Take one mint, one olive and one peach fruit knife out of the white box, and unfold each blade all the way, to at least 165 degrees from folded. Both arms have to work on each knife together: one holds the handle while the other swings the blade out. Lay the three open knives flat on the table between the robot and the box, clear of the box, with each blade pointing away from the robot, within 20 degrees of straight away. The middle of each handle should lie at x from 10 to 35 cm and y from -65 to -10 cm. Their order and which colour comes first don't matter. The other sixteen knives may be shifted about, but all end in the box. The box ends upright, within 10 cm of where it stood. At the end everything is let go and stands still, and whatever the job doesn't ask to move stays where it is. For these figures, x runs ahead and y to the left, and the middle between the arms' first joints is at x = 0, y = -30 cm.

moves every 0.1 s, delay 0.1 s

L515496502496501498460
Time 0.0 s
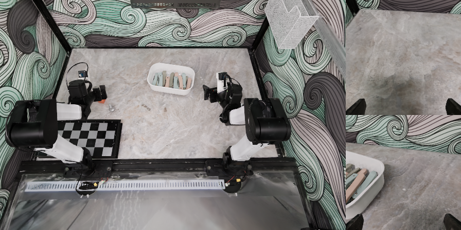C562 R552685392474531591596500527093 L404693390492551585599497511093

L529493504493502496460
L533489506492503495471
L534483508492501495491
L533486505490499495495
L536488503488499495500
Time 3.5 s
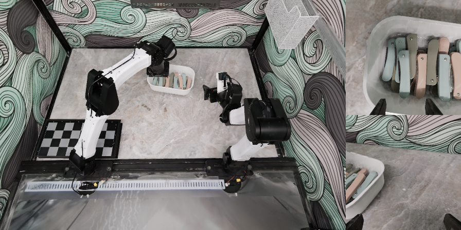C562 R552685392474531591596500527093 L487685404503593538600498497046

L500507496497499503500
L498506496498499502500
L498505497498499502500
L498505497498499502500
L498505497498499502500
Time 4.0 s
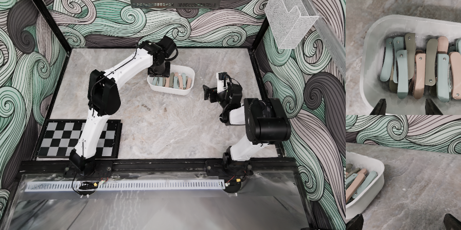C562 R552685392474531591596500527093 L487685404503593537600498497046

L498505497
L499504498
L499502499
hold
hold
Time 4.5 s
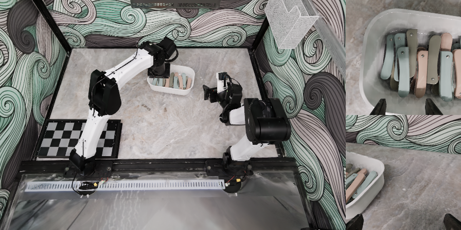C562 R552685392474531591596500527093 L487687403501594535600499498045

hold
hold
L499510505496500499485
L499521508492500498485
L499530508489500499492
L496532503487500500500
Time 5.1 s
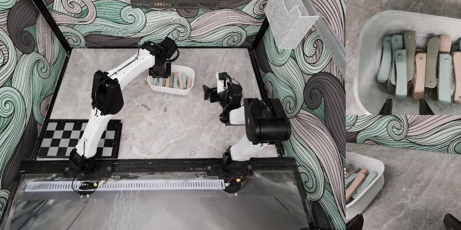C562 R552685392474531591596500527093 L488691405502595532600498498031

L494527500488501500500
L496514496491501500500
L497509495493502500500
L498508496495502500500
L498509496495502500500
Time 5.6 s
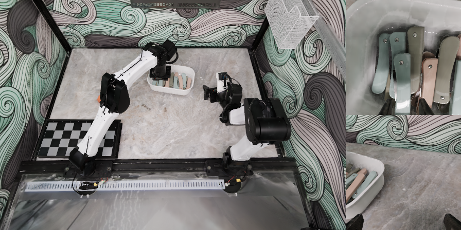C562 R552685392474531591596500527093 L487698406500597524600500500031

L498512496496502500500
L498512497497502500500
L498511498497502499500
L499510499
L500507500
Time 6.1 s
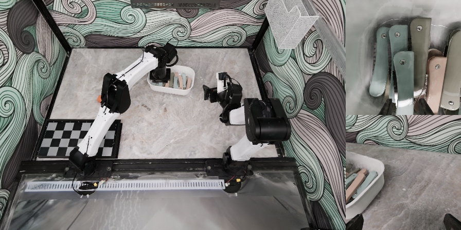C562 R552685392474531591596500527093 L487702405499598521600501499031

L500506500
hold
hold
hold
R500500500500500500460 L500499500499501498469
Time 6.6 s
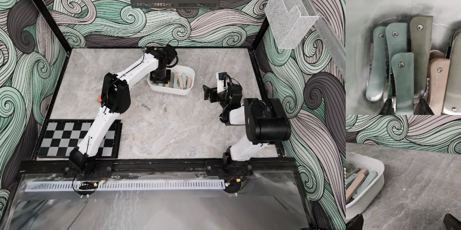C562 R552685392474531591596500527093 L487704405499598521600501499031

R500500500500500500460 L499498500499501498469
R500500500500500500460 L500498499499501499479
R500500500500500500460 L500499499500501499479
R500500500500500500465 L500499499500500499479
R500500500500500500484 L500498500
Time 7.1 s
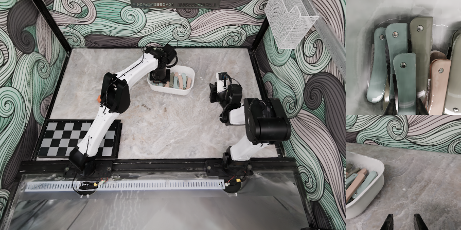C562 R552685392474531591596500527011 L487704405500598521600501498022

hold
hold
hold
hold
hold
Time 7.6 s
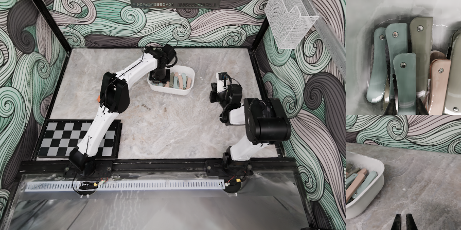C562 R552685392474531591596500527006 L487704405501598520600500498022

hold
L500484500503500499490
L500470501505500497490
L501447501509501494490
L501426501513502491490
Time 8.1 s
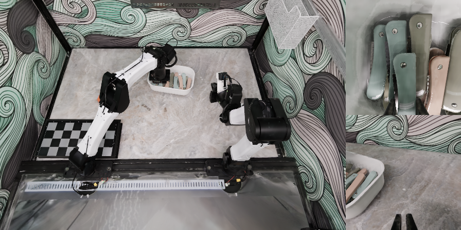C562 R552685392474531591596500527006 L486699404503598522600498498022

L501426491513513491490
L501437482512524493490
R498499499498499500500 L500463469508539497490
R496498497497498500500 L502483463506551499490
R481491487486490502500 L504494460506559500490
